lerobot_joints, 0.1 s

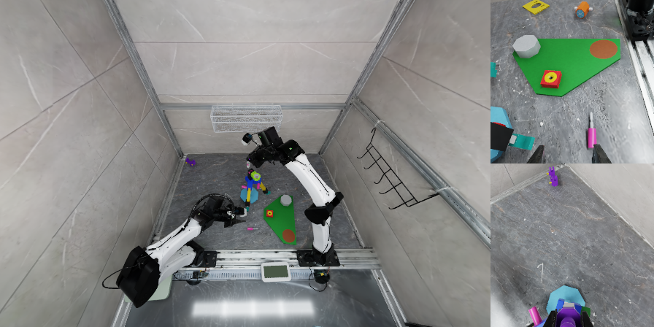R joints 40 117 142 -70 -8 -10, 377 37 361, 46 55 -69, 79 -61 3, 19. L joints -31 57 26 -15 42 44, 164 73 146, 11 -85 -51, -99 -3 -15, 35. Camera -122 65 910, 65 -1 -76, -1 -100 0
{"right_j1.pos": 40.0, "right_j2.pos": 116.8, "right_j3.pos": 141.8, "right_j4.pos": -69.6, "right_j5.pos": -7.6, "right_j6.pos": -10.1, "right_grip.pos": 20, "left_j1.pos": -31.1, "left_j2.pos": 56.6, "left_j3.pos": 26.4, "left_j4.pos": -14.5, "left_j5.pos": 41.8, "left_j6.pos": 44.3, "left_grip.pos": 37}

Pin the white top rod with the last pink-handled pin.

{"right_j1.pos": 41.9, "right_j2.pos": 112.9, "right_j3.pos": 138.2, "right_j4.pos": -69.6, "right_j5.pos": -0.8, "right_j6.pos": -2.3, "right_grip.pos": 0, "left_j1.pos": -35.8, "left_j2.pos": 60.3, "left_j3.pos": 25.1, "left_j4.pos": -17.2, "left_j5.pos": 35.7, "left_j6.pos": 42.3, "left_grip.pos": 36}
